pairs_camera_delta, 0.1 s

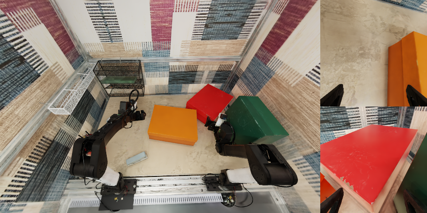R 398 94 793, 18 -61 77, 98 19 -8, 93. L -155 66 814, 33 -1 94, 93 -14 -33, 93. Camera 796, -1 -63 -78

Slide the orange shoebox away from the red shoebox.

L: position x=+34 y=-2 z=-11 rotation rx=-8.2 ry=+7.7 rz=-0.5
